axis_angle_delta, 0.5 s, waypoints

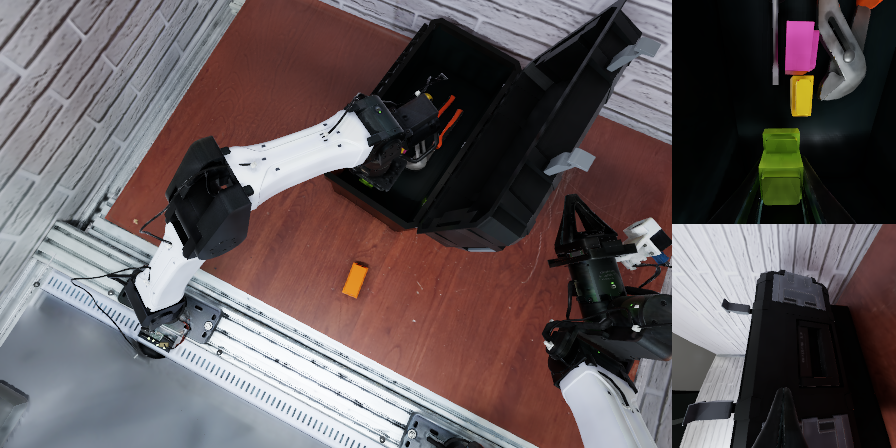R 434 -245 228, 83 56 -2, -2 0 -100, 0. L 417 58 53, 16 1 -99, -15 -99 -3, 31. Camera 143 3 754, 20 10 -97, 44 -90 -1

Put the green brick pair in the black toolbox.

right position: 0.0 0.0 0.0
left position: 0.8 -0.4 -2.6; rotation: -0.95 0.01 0.32 1.6; gripper: 0.0
